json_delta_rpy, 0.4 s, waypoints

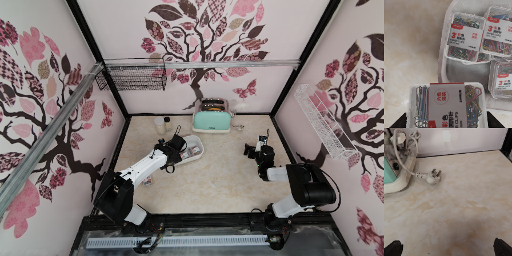R 390 -313 91, 92 -8 -39, -11 -99 -5, 93. L 291 193 111, 38 16 -91, 44 -90 2, 68. Camera -128 62 886, 65 0 -76, -2 -100 -1

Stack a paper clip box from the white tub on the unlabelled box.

{"right": {"position": {"x": 0.1, "y": 0.0, "z": 0.1}}, "left": {"position": {"x": -86.4, "y": 70.6, "z": 10.3}, "rotation": {"roll": 7.0, "pitch": -11.2, "yaw": -2.7}, "grip": 0.61}}
